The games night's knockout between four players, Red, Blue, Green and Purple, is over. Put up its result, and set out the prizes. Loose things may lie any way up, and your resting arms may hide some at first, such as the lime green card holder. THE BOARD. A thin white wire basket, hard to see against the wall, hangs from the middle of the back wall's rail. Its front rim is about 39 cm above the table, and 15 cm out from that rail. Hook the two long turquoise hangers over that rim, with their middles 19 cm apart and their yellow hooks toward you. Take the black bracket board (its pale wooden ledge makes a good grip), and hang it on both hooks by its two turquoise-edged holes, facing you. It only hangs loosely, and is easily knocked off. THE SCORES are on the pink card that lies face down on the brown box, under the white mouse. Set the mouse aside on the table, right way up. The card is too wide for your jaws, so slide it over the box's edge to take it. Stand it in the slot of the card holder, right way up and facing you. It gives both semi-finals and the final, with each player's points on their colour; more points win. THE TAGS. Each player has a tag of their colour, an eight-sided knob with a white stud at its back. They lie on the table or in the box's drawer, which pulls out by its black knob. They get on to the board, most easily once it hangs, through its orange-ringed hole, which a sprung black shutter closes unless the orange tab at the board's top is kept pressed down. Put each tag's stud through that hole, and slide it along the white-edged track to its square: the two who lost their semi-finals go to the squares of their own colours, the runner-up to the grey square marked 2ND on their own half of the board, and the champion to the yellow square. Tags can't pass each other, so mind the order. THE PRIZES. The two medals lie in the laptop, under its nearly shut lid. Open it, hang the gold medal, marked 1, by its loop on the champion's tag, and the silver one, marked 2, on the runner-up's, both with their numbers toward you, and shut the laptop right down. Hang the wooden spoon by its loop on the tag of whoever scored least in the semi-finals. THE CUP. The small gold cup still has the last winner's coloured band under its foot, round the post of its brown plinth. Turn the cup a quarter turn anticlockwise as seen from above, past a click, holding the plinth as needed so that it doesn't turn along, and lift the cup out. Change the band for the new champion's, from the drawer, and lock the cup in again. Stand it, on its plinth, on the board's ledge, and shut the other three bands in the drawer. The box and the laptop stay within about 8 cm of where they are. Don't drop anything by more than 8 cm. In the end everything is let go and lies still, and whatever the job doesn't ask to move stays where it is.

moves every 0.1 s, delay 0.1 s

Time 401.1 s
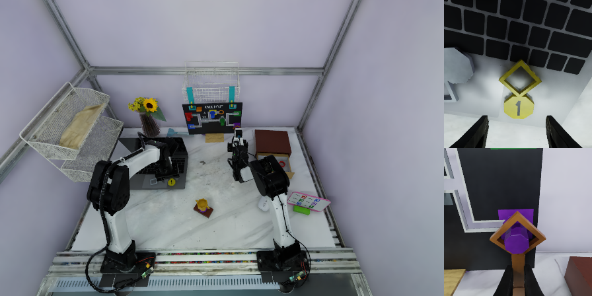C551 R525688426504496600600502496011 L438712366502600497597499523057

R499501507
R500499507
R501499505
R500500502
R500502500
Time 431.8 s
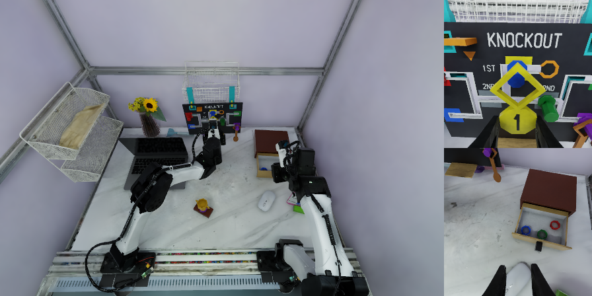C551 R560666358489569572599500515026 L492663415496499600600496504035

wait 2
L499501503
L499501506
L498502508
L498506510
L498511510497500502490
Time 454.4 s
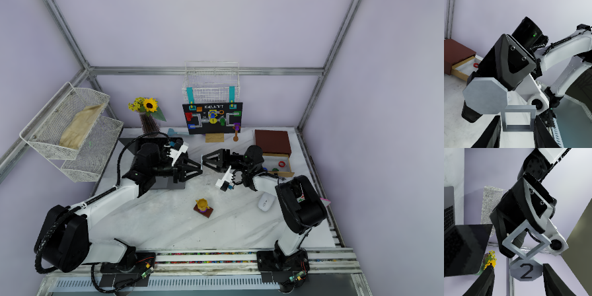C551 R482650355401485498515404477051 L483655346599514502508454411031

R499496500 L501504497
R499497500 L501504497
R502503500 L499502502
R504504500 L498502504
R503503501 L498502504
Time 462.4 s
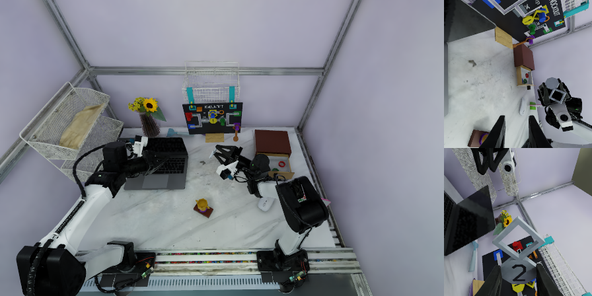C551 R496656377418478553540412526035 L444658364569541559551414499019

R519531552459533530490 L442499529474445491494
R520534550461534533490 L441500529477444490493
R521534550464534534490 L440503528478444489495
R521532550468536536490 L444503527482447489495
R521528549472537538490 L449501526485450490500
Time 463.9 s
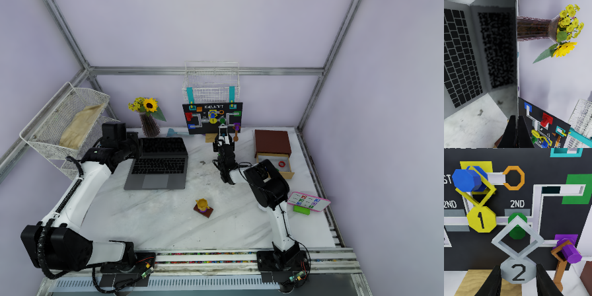C551 R507677417501498600600501499035 L415655381505560580500420560000

R498509506 L499502500
R497508505
R498507504
R499504502
hold
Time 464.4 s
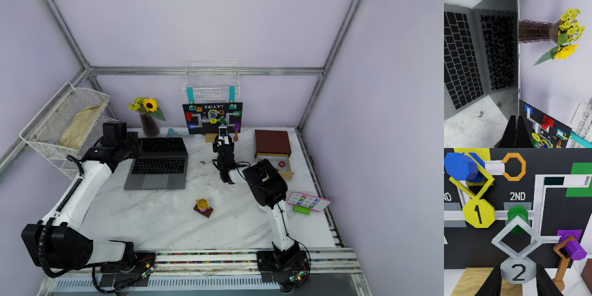C551 R506680418502499600600500498035 L415655381503561579500421561000

R499498501
hold
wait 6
R500499502
R500499505
R500499506
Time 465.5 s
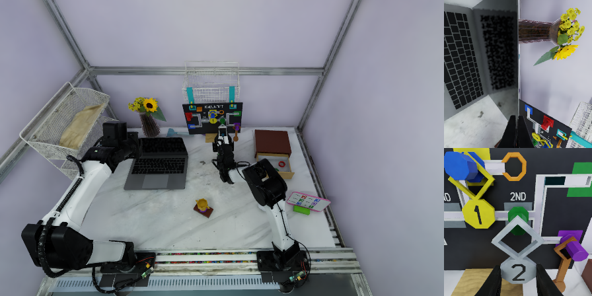C551 R506679419502498600600501498035 L415655381503561579500421561000

R501499507
R501499508
R501500507
R500500504
R500502502
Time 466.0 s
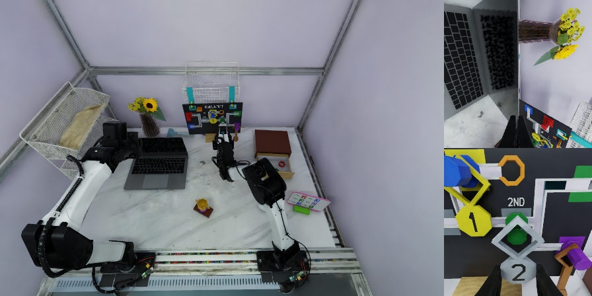C551 R506678421503498600600501497035 L415655381503561579500421561000

R499502501
hold
hold
hold
hold
hold
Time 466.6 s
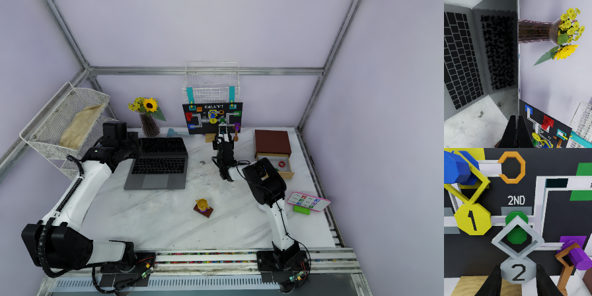C551 R506679421503499600600500497035 L415655381503561579500421561000

hold
hold
R500500501
hold
R500500502
R500500502
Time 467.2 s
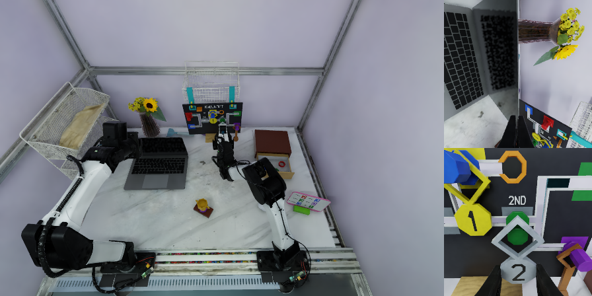C551 R506679422503499600600501497035 L415655381503561579500421561000

R500500503
R500500503
R500500503
R500500502
hold
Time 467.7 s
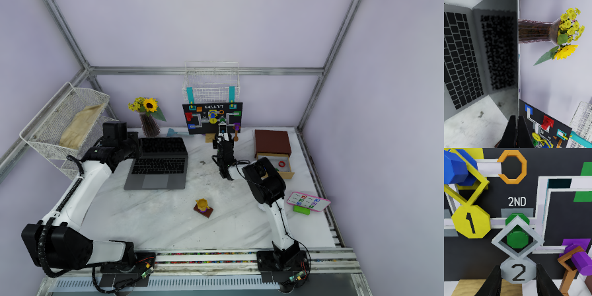C551 R506679423503499600600501497035 L415655381503561579500421561000

hold
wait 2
R499500503
R499500506
R499500507
R500501508
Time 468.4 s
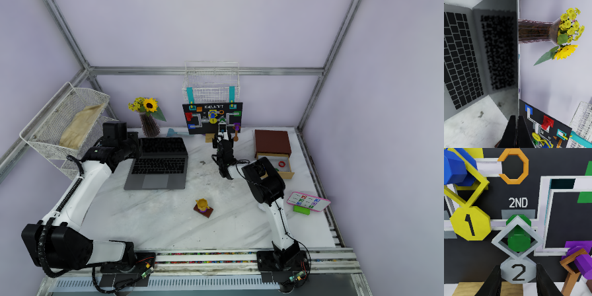C551 R506679424503498600600501497035 L415655381503561579500421561000

R500501507
R500501508
R500500507
R500498507
R500499505
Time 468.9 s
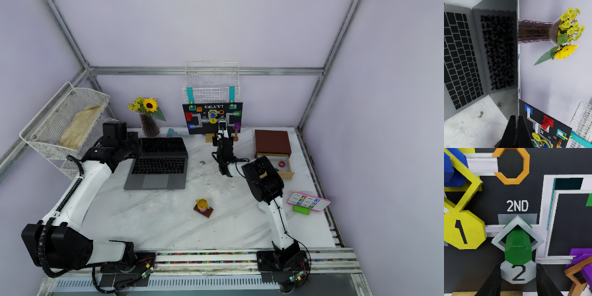C551 R506678427503498600600501497035 L415655381503561579500421561000

R500500502
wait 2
R500504500
R500507500
R500510500
R500510500
R500509500
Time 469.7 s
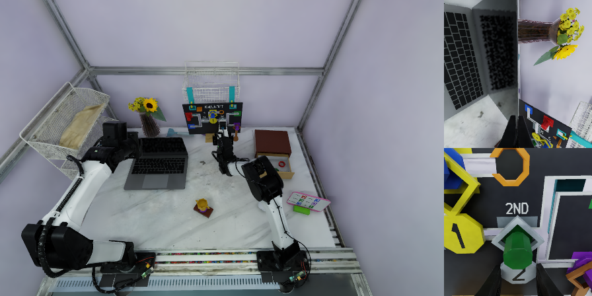C551 R506679428503498600600501497035 L415655381503561579500421561000

R501508499
R501507499
R501507499
R501507499
R501507499
R501506499
R501506499
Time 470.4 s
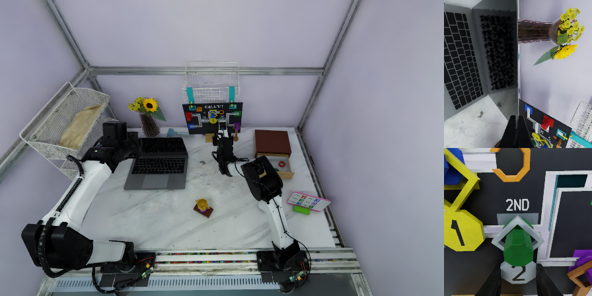C551 R506679428503497600600501498035 L415655381503561579500421561000

R501506499
R501505499
R501504499
hold
hold
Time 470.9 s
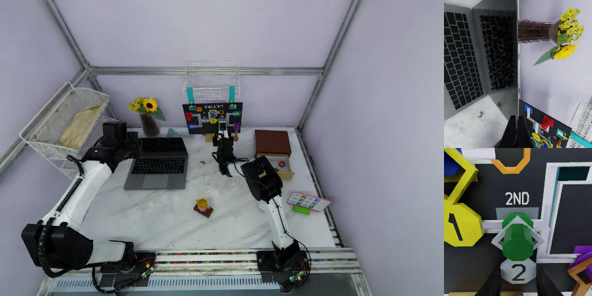C551 R506680428503498600600501498035 L415655381503561579500421561000

R500501499500500500514
R500501499500500500512
R500501500500500500511
R500498500
R499496501
R500495501
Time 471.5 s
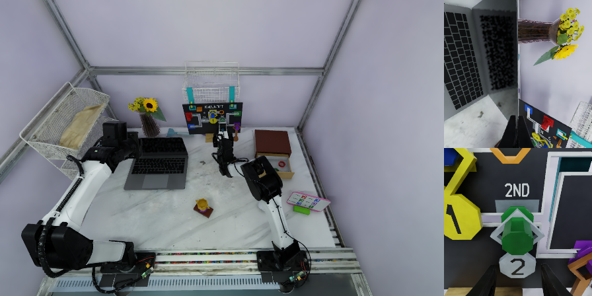C551 R506682428502499600600500498047 L415655381503561579500421561000

R499495501
R500495501
R500496500
R500496500
R499496500
R499496500
R500496500
R499496500
R500496501
R499497500
R500497501
R500498501
R499498500
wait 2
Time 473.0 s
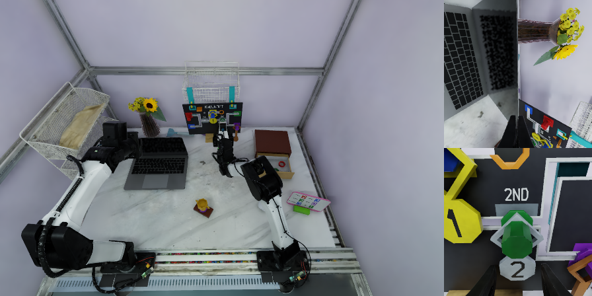C551 R506681428502498600600501498047 L415655381503561579500421561000

hold
R501500485 L492499511
R502501470499500499500 L484499523500499500500
R503502472 L486499521
R507490467496499497500 L486503525
R513475464496499497500 L489503527
R520473458494499495500 L487502533
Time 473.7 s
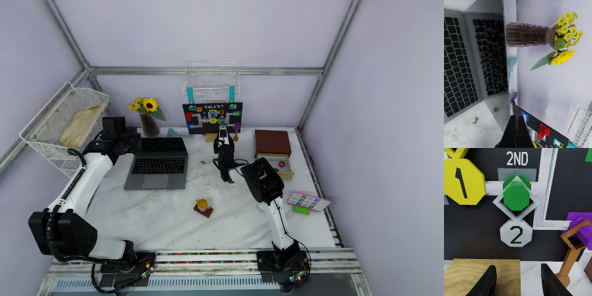C551 R509686419502505600600497498047 L412655390503561579500421561000

R524476459492498494500 L489504531
R526486460489497493500 L493506525
R528496461485497492500 L496504523
R522502470487497493500 L496502516501499500500
R524503471486497493500 L496507513499499500500
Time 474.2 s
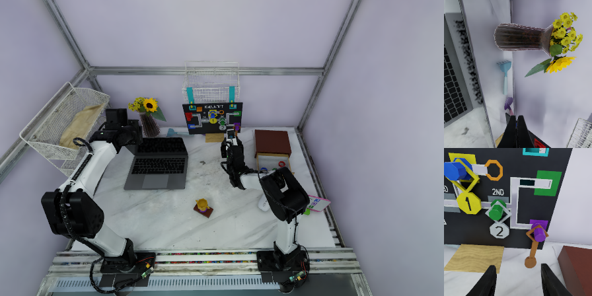C551 R517675406500512599600493500047 L410657400503561579500421561000

R525506468485497493500 L496513510497499500500
R530506461482497493500 L496518511495499500500
R524504468486497495500 L496516508495499500500
R524504467486497496500 L496522504492499500500
R526510465483497496500 L496526500489499500500
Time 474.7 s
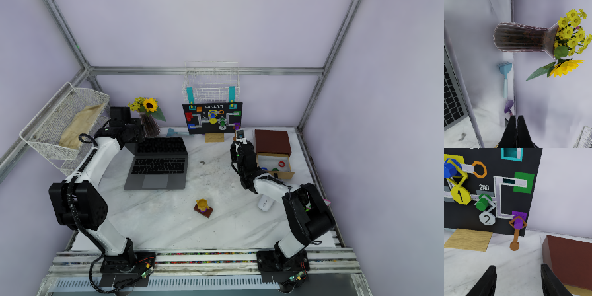C551 R527670395499524597599488504047 L410661405503564577500423564000

R530513459480496496500 L496533499486499500500
R524510466484497497500 L496531497487499500500
R524511464484497498500 L497527486488499500500
R524516462481496498500 L497521475490499500500
R530515457479496499500 L497519468490499500500
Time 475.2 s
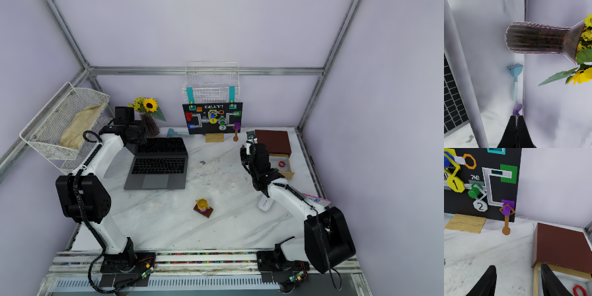C551 R537668385497538592599487508047 L410669406503571570500430571000

R523512464483497499500 L497516469491499499500
R521509463484496500500 L497511467491499499500
R521507462483496501500 L498514463490499499500
R526500458483496502500 L497520457487499500500
R519496466487496502500 L497521461487499500500
